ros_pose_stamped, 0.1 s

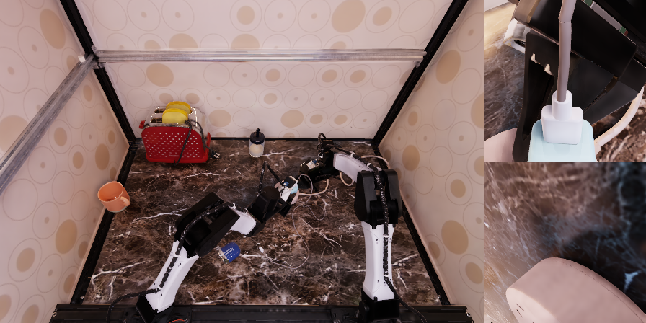R 458 -138 42, 0 74 -68, -37 -63 -69, 0. L 413 -122 58, 68 -66 -31, -71 -70 -6, 27. Camera -124 62 885, 64 0 -77, 0 -100 1
right_pose: {position: {x: 0.4578, y: -0.1384, z: 0.0416}, orientation: {x: -0.899, y: 0.171, z: 0.074, w: 0.396}}
right_gripper: {position: 0.0000}
left_pose: {position: {x: 0.4131, y: -0.1225, z: 0.0578}, orientation: {x: 0.739, y: -0.330, z: 0.551, w: 0.203}}
left_gripper: {position: 0.0272}

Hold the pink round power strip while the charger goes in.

right_pose: {position: {x: 0.4502, y: -0.1445, z: 0.0133}, orientation: {x: -0.909, y: 0.185, z: 0.093, w: 0.361}}
left_pose: {position: {x: 0.4078, y: -0.1214, z: 0.0511}, orientation: {x: 0.754, y: -0.319, z: 0.532, w: 0.218}}
left_gripper: {position: 0.0000}
